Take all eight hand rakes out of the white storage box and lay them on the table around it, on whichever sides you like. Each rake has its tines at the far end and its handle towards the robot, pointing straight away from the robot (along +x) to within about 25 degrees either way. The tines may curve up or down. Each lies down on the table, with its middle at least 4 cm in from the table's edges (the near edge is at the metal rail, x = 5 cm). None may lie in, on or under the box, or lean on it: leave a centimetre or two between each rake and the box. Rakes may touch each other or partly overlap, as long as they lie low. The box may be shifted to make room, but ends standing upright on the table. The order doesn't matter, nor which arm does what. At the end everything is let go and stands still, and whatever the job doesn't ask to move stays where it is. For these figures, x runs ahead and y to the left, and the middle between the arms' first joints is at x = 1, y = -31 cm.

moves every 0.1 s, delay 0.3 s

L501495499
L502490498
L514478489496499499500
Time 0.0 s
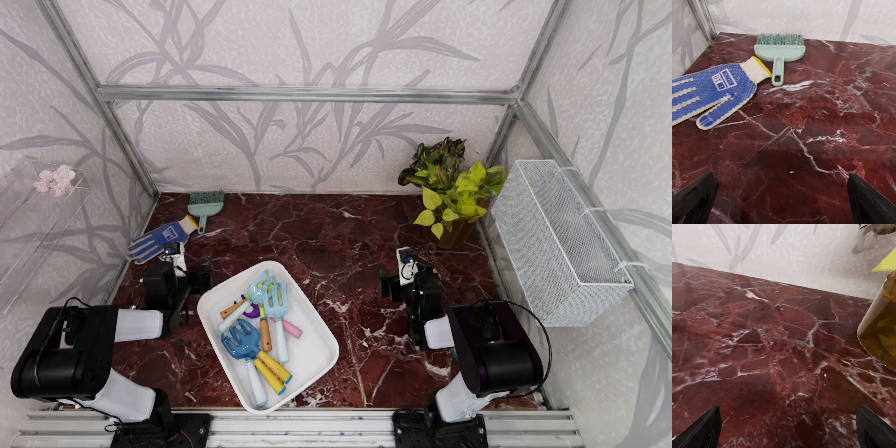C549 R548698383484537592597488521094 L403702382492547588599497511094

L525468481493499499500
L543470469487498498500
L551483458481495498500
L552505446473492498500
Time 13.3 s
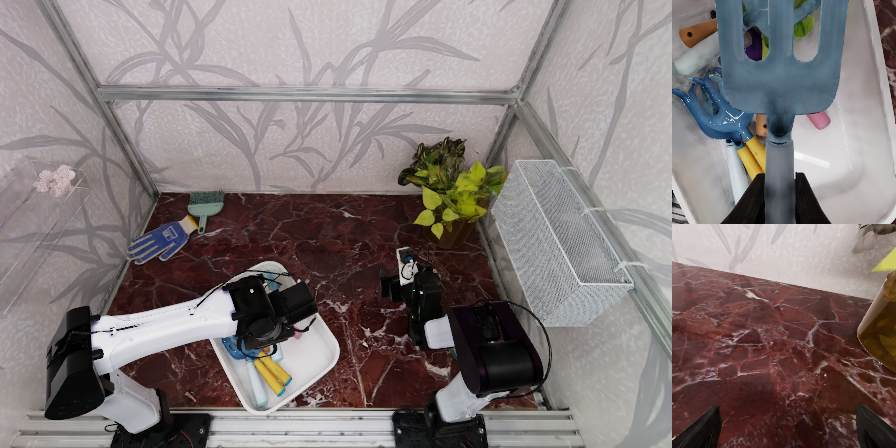C549 R548698383484537592597488521094 L472688331495596529595496530021

L564508523494515499490
L561510522494515500490
L558511521493515501490
L547522516493513502490
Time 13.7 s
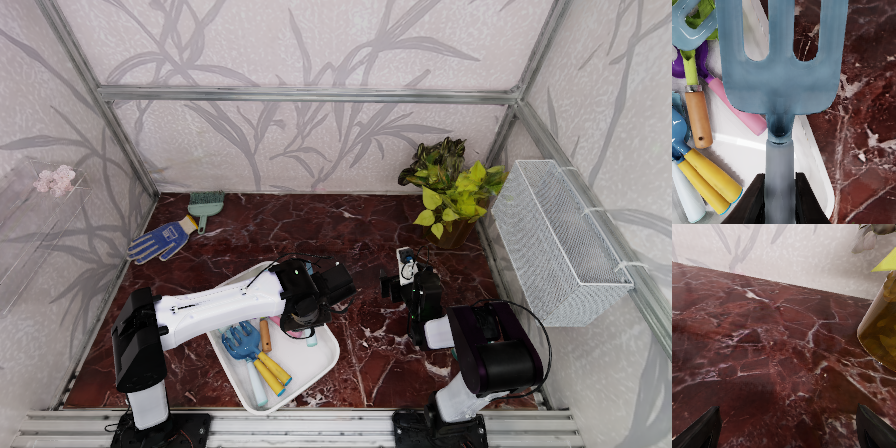C549 R548698383484537592597488521094 L494688340502596527598493518021

L538533512492512504490
L521550505492509506490
L512562502493507506490
L504564499494504505490
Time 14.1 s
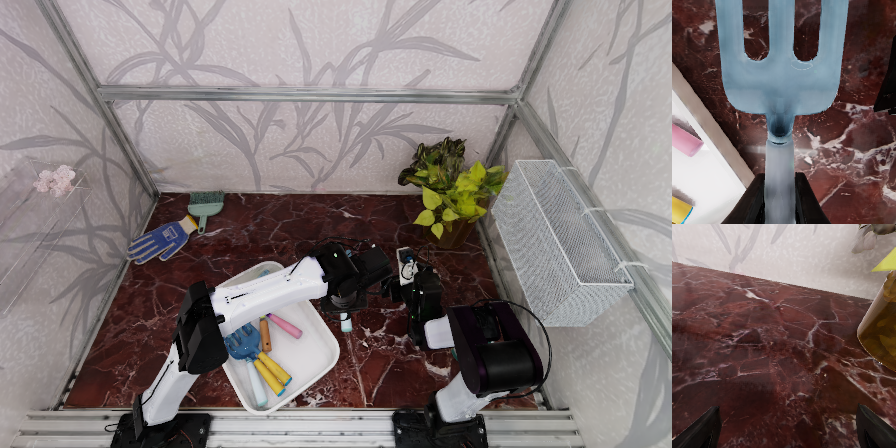C549 R548698383484537592597488521094 L513690348507597525599491507021

L505562500495503503490
L507551502496502501490
L507543503497501500490
L505533502
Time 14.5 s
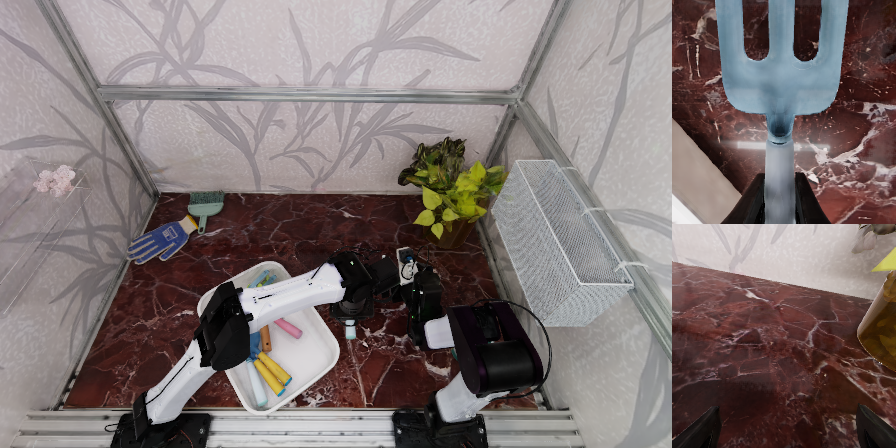C549 R548698383484537592597488521094 L514704347501598519600499503021

L503526502
L502522501
L501521500497501501490
L499521500497501501490
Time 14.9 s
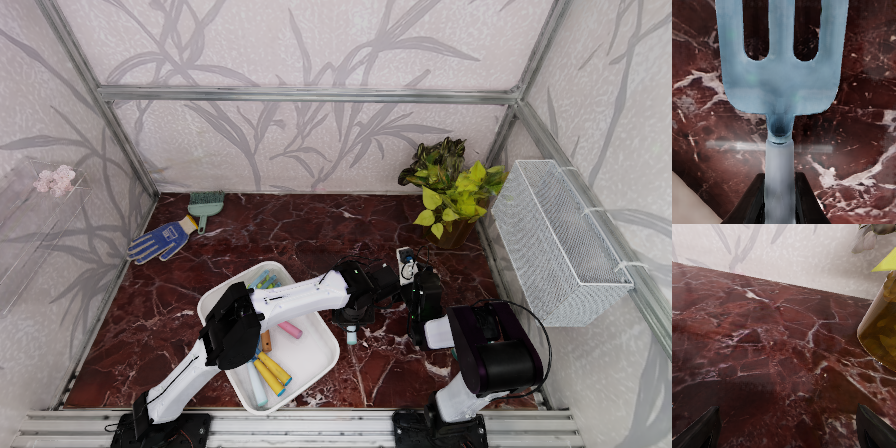C549 R548698383484537592597488521094 L515711348502598519600498502021

L499521499497501502490
L499521499497501502490
L499518500497501502490
L498511500
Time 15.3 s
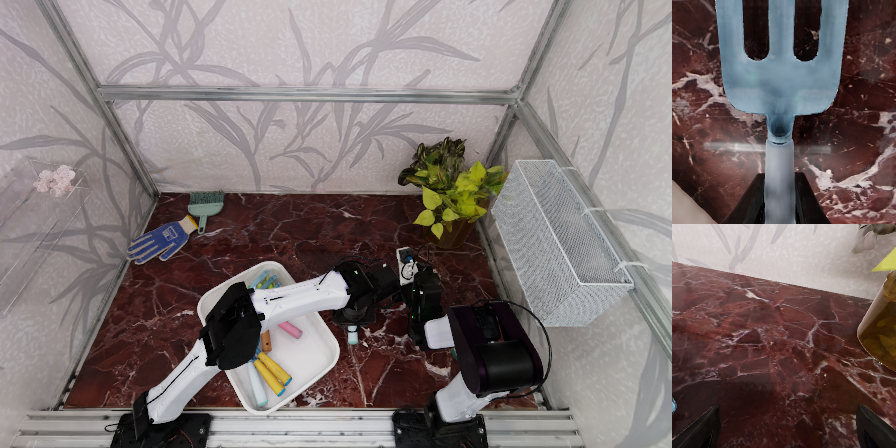C549 R548698383484537592597488521094 L516711348502598519600497502021

L499504501
hold
hold
hold
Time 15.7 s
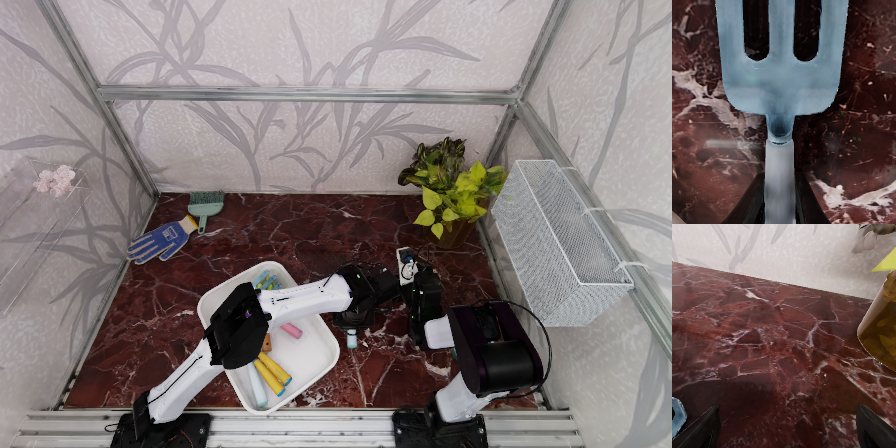C549 R548698383484537592597488521094 L515716348501599516600499501021

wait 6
L499499501500500500516
L499499500500500500516
L499499500500500500514
hold
hold
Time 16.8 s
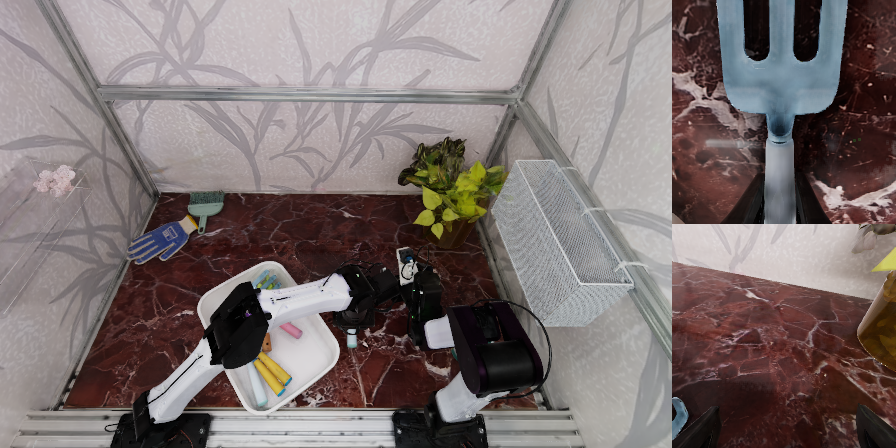C549 R548698383484537592597488521094 L515716348501599516600499501035

hold
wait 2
L501491500
L501484500501500499500
L501464500502500497500
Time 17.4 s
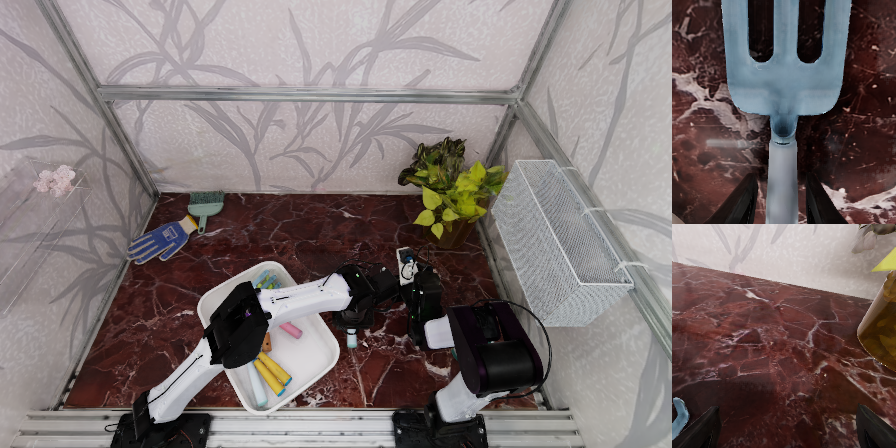C549 R548698383484537592597488521094 L515717348500599516600499501035

L502444500503500496500
L501431500503500495500
L499425500504500494500
L480443499503504497500
L462463498501509500500
L439482500500515503500
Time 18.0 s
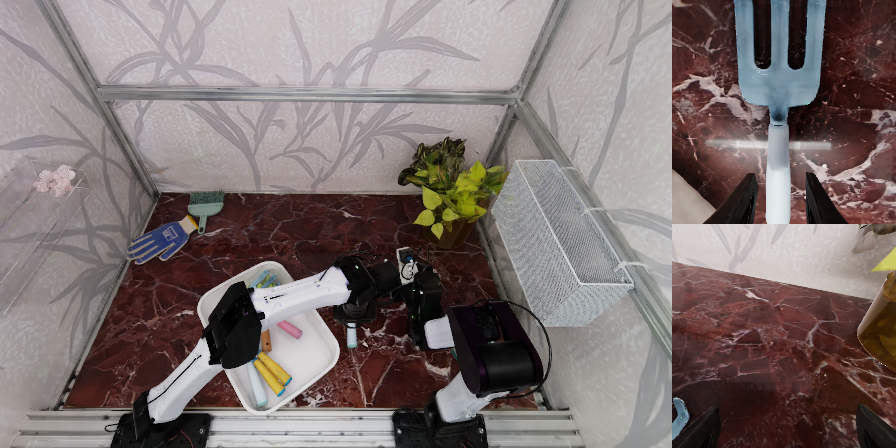C549 R548698383484537592597488521094 L517703349505598518600495501035

L429489506501520502500
L428490510502524499500
L432488511503527496500
L436488511503530495500
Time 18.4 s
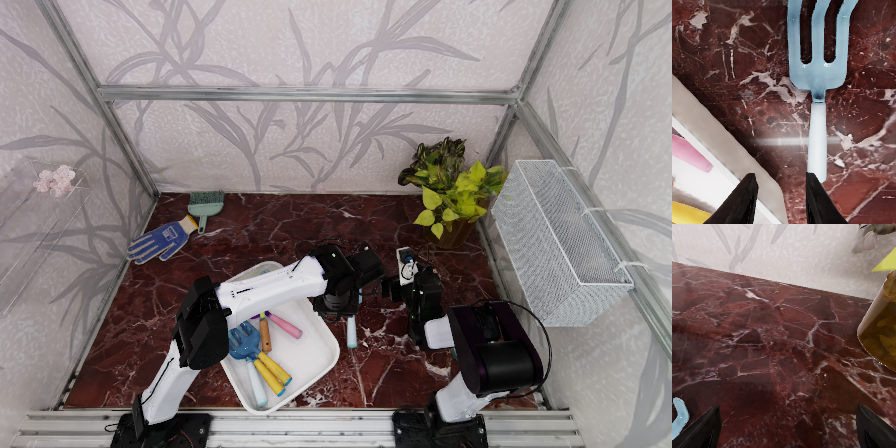C549 R548698383484537592597488521094 L497697347500599515600502491035

L435491510503531496500
L435493509503532497500
L434494508503533498500
L443494507503531498500
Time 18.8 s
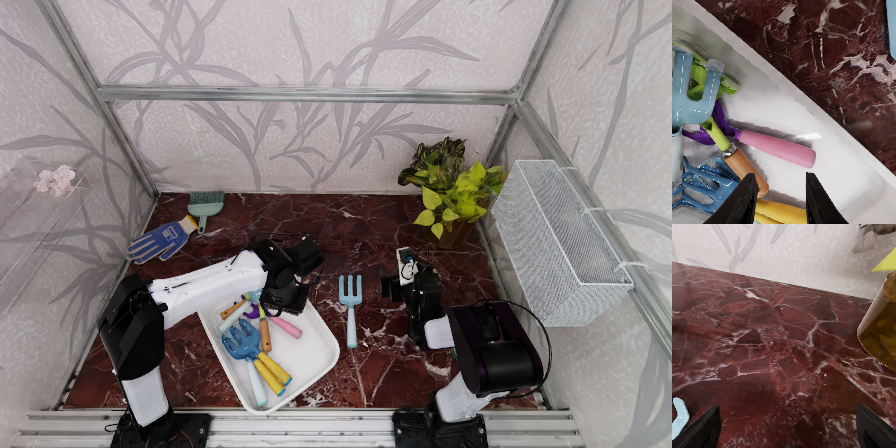C549 R548698383484537592597488521094 L469695349502599514595502470035

L451494507503530498500
L471495505503524498500
L486496504503519497500
L500496502502513497500
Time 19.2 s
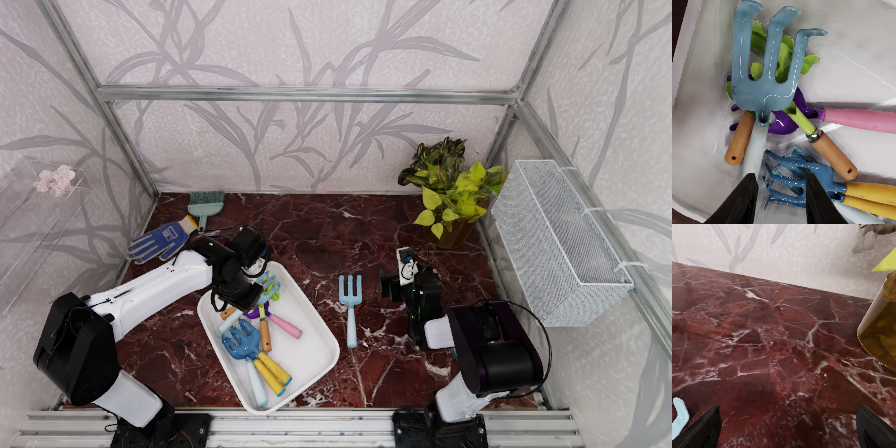C549 R548698383484537592597488521094 L444694351504599513586503449035

L506496502502509496500
L506495503502505496500
L506495503502503496500
L506495503502501496500
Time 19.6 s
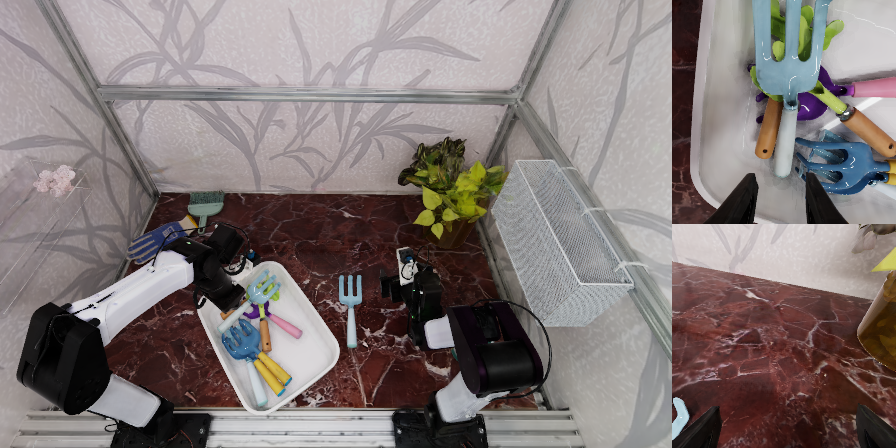C549 R548698383484537592597488521094 L439695351505599512578503437035

L506495503502501496500
L505495503502500496500
L504496502502500497500
L502497502
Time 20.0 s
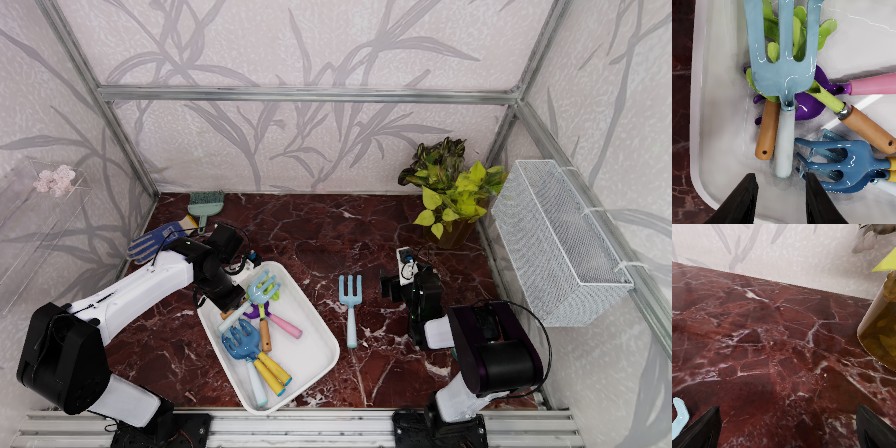C549 R548698383484537592597488521094 L440695351506599512577503436035

hold
hold
hold
hold
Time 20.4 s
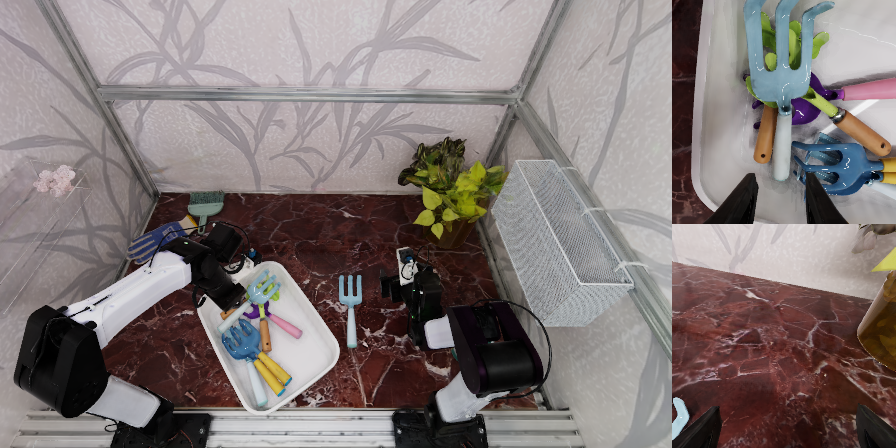C549 R548698383484537592597488521094 L441693351509599513577502436035

L502506502500501501500
L503512504
L507526507500504501500
L510540509499506501500
L510545509498506501500
L511542510499505501500
L510531510501504500500
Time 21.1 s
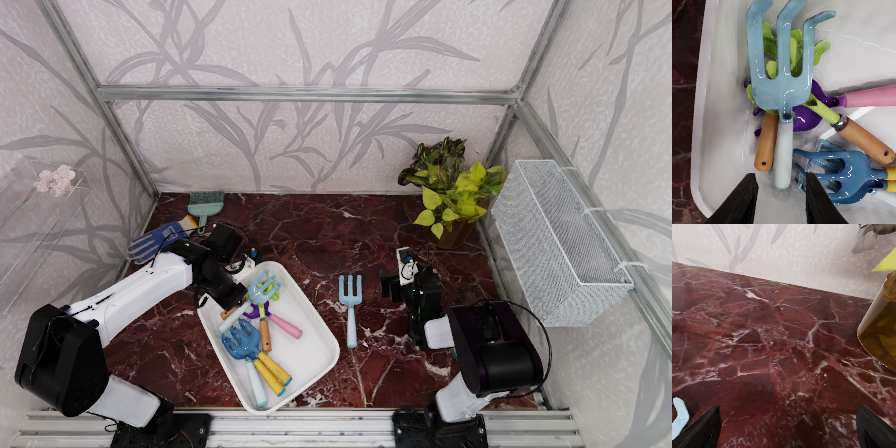C549 R548698383484537592597488521094 L442698353509599514576502435035

L509524508501503499500
L507517504
L505513501
L504510499
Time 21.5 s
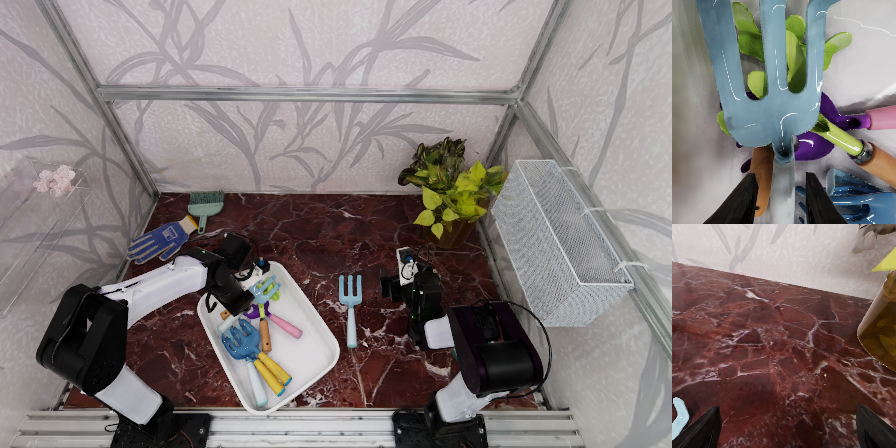C549 R548698383484537592597488521094 L443708356509599513574502433035

L503509498
L502509496
L502509496498501502500
L502509496498501502500
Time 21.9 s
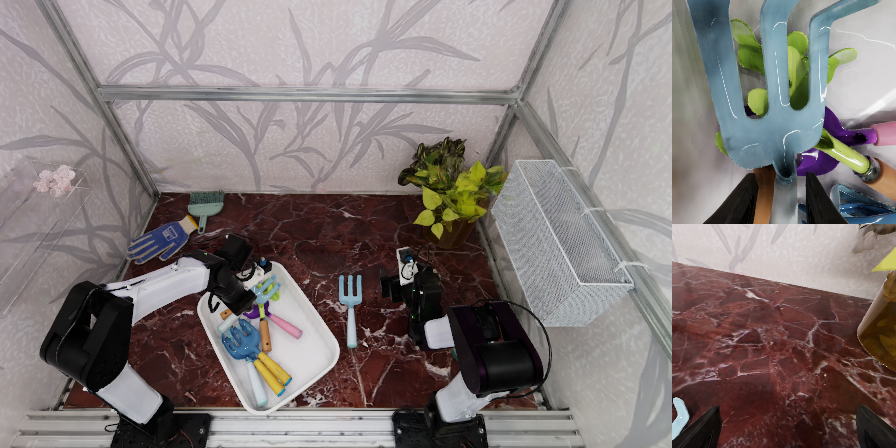C549 R548698383484537592597488521094 L444709357511598515574502432035

L501508496498501502500
L500505497
L499505497
L499504496
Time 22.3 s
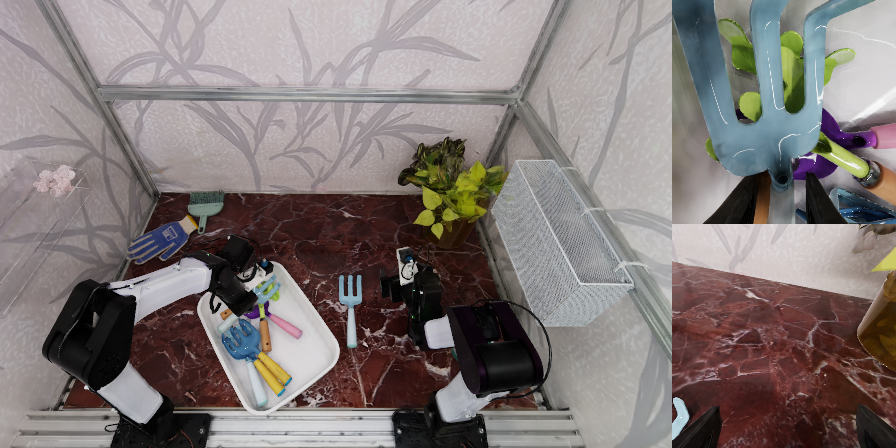C549 R548698383484537592597488521094 L445710357510598515573502432035

L499504495
L499504496
L499504496
L499503496
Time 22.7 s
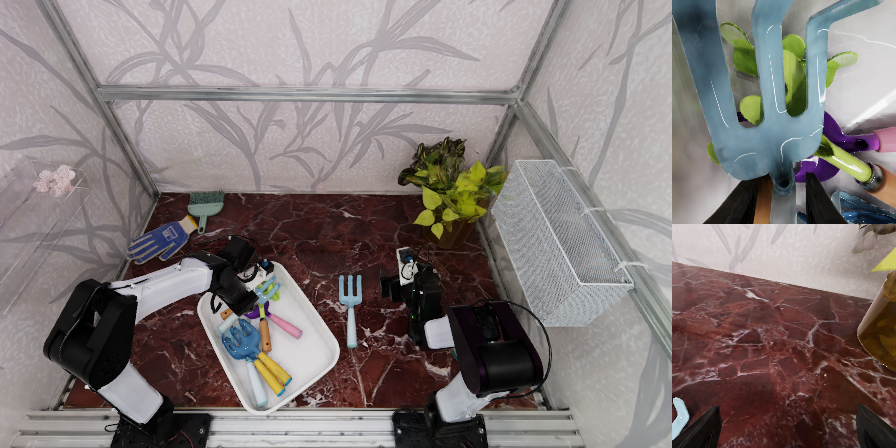C549 R548698383484537592597488521094 L445711357510598515573503432035

L500503495498500500465
L501503494498500500465
L502505491496500500484
L500504493497499500484
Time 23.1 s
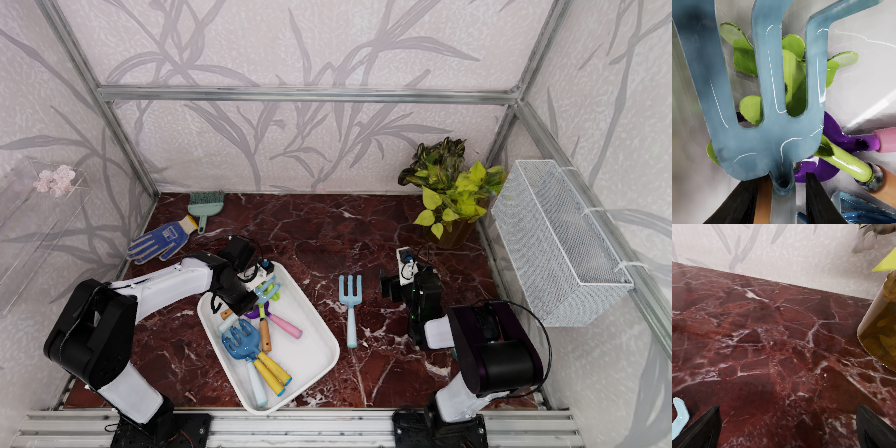C549 R548698383484537592597488521094 L445710358509598516573504432017

L500499493497499500484
L500495493497500500490
L502479493
L503463494
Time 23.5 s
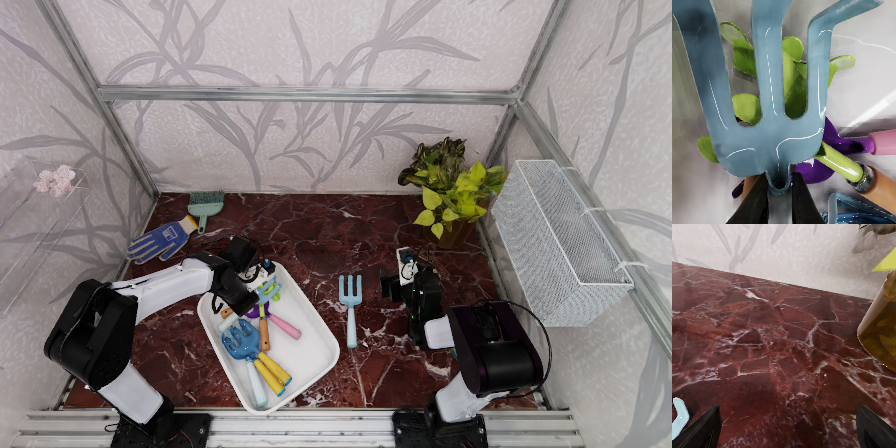C549 R548698383484537592597488521094 L445711357510598516573504431017

L502444496
L501429498
L492430484503498498490
L484438468503498498490
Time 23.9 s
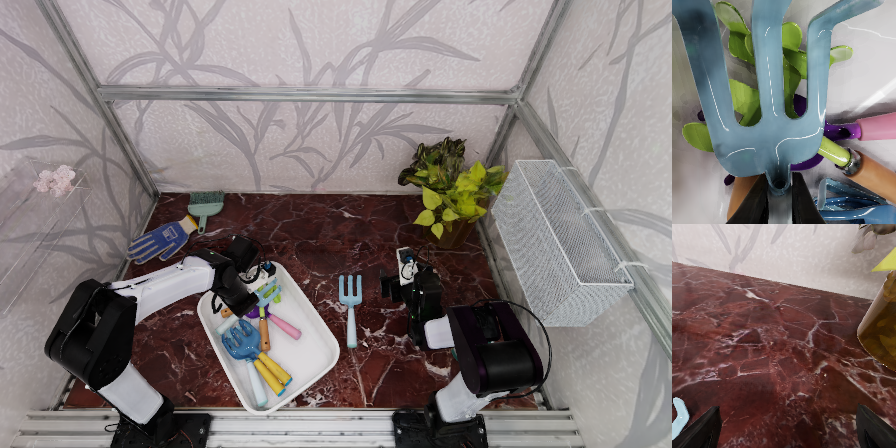C549 R548698383484537592597488521094 L446707354508599510572501430017

L484459468
L488475478
L494489490
L497493495
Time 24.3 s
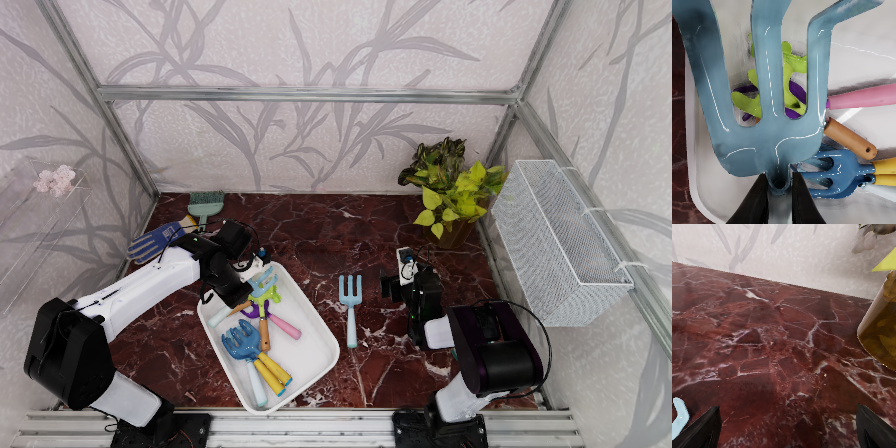C549 R548698383484537592597488521094 L444689350510599513572502431017

L498492498
L499491500
L499491501
L500491501
